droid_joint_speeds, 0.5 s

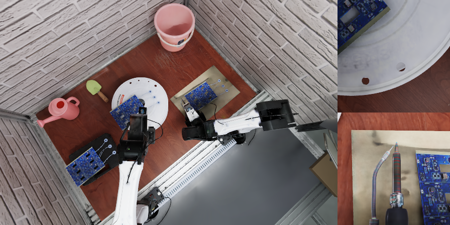R joints 60 81 28 -21 48 55, 225 -175 49, 73 -22 -64, -13 -97 18, 30. L joints -41 91 81 -61 -1 0, 273 72 182, 26 -22 -94, -65 -76 0, 40. Camera 145 41 918, 17 -14 -98, -63 -78 0

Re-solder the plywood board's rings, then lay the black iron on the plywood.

[-0.20, -0.22, 0.08, -0.31, -0.26, -0.26, 1.00, 0.00, 0.00, 0.00, 0.00, 0.00, 0.00, 0.56]
